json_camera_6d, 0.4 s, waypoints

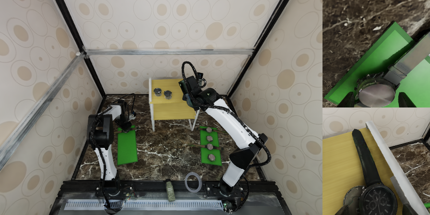R 182 -80 739, 23 -28 93, 96 24 -17, 58. L -262 158 967, 0 64 77, 79 47 -39, 50. Camera 876, 1 -64 -77
{"right": {"position": [0.182, -0.080, 0.739], "rotation": [0.179, -0.930, -0.321, 0.956, 0.242, -0.168], "gripper": 0.058}, "left": {"position": [-0.262, 0.158, 0.967], "rotation": [0.615, -0.603, 0.509, 0.789, 0.472, -0.393], "gripper": 0.050}}

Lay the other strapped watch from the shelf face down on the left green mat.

{"right": {"position": [0.182, -0.083, 0.752], "rotation": [0.174, -0.932, -0.319, 0.957, 0.236, -0.166], "gripper": 0.059}, "left": {"position": [-0.263, 0.157, 0.967], "rotation": [0.614, -0.604, 0.509, 0.790, 0.471, -0.393], "gripper": 0.050}}
